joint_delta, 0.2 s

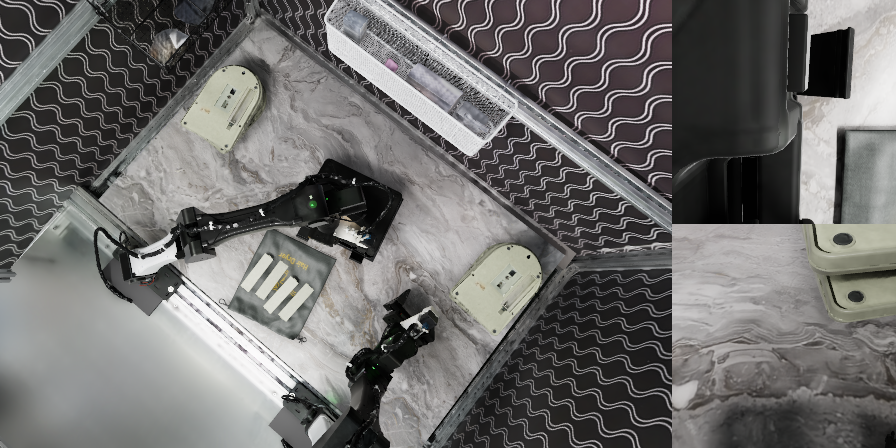R joints -2 97 22 46 2 8, 384 -323 36, 87 -7 -49, -13 -99 -10, 93. L joints -37 142 140 -77 15 38, 391 -37 94, -2 -30 -95, -97 -24 10, 17. Camera 309 -103 1096, 10 8 -99, 64 -77 0

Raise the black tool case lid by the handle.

L500500500500500500498
